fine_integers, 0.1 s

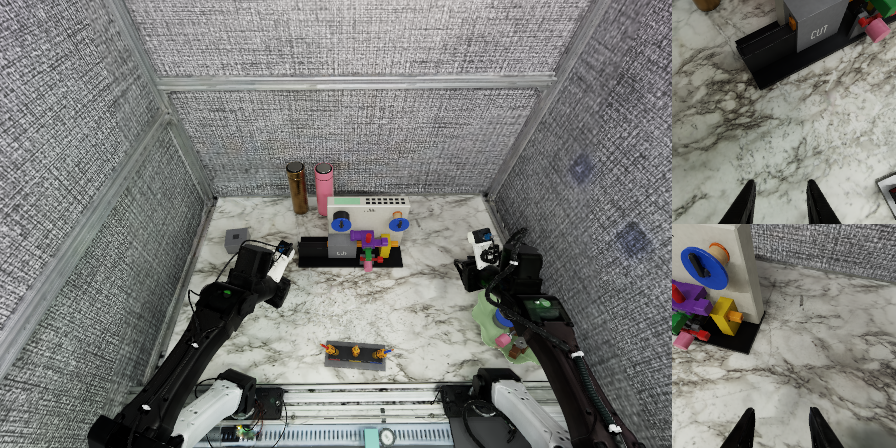R 291 -277 216, 79 20 -57, 24 -97 0, 36. L 255 210 185, 57 -24 -79, -47 -88 -7, 35. Camera -118 64 887, 63 0 -78, -1 -100 -1
29061,-27661,21643,-26731,-3314,-13915,3575,25522,20951,18485,27860,-7407,9879,3476

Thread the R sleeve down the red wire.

29056,-27665,21632,-26735,-3332,-13898,3600,27840,21659,20656,27157,-5716,12240,3600
